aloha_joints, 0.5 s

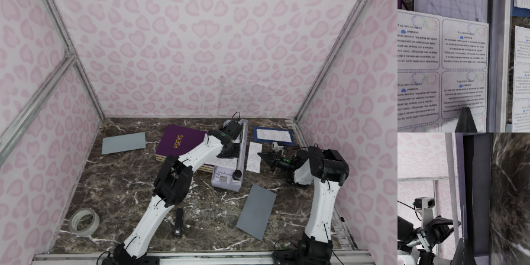R joints -15 139 54 81 -75 88, 446 -252 56, 48 88 -3, -5 -1 -100, 1. L joints -43 142 128 -47 3 -31, 435 -105 77, 31 -36 -88, -26 -92 29, 0. Camera -112 101 889, 65 -5 -76, -5 -100 3
[-0.748, 2.484, 2.237, -0.826, 0.051, -0.538, 0.00, -0.269, 2.428, 0.944, 1.413, -1.317, 1.535, 0.01]

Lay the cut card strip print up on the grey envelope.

[-0.744, 2.413, 2.224, -0.848, 0.050, -0.533, 0.00, -0.304, 1.575, 0.483, 0.441, -1.099, 0.968, 0.00]
